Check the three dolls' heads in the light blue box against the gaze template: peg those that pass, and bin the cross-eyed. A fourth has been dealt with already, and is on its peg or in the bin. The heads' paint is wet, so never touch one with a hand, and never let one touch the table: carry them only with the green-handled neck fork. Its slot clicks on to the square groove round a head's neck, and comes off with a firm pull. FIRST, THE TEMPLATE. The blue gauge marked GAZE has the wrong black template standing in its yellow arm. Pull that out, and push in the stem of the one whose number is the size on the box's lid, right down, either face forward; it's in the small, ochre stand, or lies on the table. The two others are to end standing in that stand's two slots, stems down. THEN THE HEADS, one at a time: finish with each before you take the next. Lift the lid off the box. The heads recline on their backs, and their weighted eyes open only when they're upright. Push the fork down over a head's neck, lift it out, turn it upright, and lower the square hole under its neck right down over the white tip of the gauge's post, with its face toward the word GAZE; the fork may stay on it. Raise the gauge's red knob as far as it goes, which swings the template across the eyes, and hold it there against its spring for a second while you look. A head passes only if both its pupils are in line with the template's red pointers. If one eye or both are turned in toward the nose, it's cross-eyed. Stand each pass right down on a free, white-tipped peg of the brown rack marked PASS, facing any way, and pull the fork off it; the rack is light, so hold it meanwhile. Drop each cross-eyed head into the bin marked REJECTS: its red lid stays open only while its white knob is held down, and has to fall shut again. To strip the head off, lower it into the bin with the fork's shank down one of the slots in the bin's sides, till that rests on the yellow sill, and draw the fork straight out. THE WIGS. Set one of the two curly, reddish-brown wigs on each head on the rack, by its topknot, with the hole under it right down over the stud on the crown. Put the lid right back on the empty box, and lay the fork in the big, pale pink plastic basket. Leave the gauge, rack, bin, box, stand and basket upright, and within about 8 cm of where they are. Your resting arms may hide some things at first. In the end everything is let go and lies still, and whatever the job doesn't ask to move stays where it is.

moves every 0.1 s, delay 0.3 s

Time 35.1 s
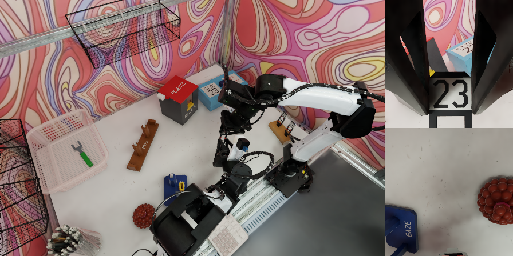C554 R528654352466594508594534510027 L528659349487501599593536512028

hold
L500498500
L499500494500499499500
L497501488499498500500
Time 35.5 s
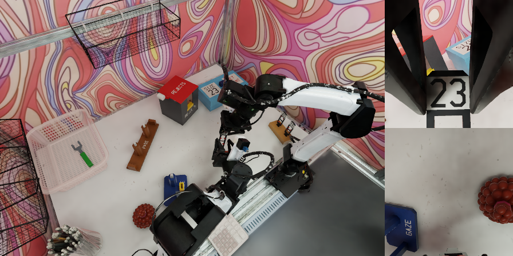C554 R528654352466594507594534510027 L528660349487502599592537512047

L490503477496499501500
L483505467492500503500
R503496503501497500490 L465499468489501501500
R505493507503495499490 L450494474487501499500
